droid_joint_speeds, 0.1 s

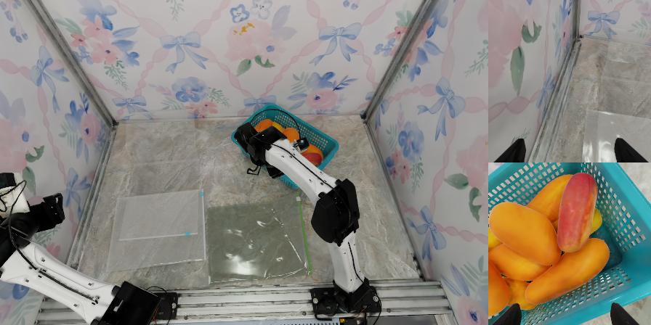R joints 35 122 117 -78 39 108, 415 -140 166, 43 -46 -78, -90 -33 -30, 68. L joints 65 61 75 -59 41 33, 209 494 318, 82 21 -53, 25 -97 1, 75. Camera -85 -2 918, 55 -1 -84, -3 -100 -1

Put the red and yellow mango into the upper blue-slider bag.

[-0.26, 0.23, 0.37, -0.20, -0.08, 0.13, 0.26, 0.00, 0.00, 0.00, 0.00, 0.00, 0.00, 0.20]
